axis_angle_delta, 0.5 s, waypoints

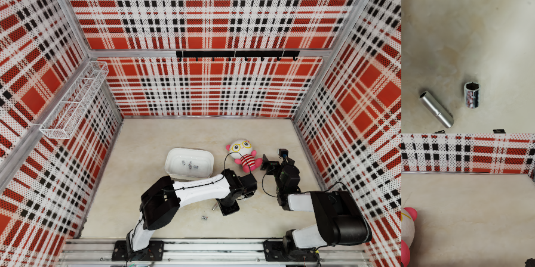R 379 -306 116, 97 -6 -22, -5 -100 4, 87. L 155 -51 68, 2 1 -100, -94 -33 -2, 33. Camera -114 51 886, 64 0 -77, 0 -100 0

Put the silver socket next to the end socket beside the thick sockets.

right position: 0.0 0.0 0.0
left position: -0.2 -0.1 -5.2; rotation: 0.34 0.84 -0.42 1.2; gripper: 3.3
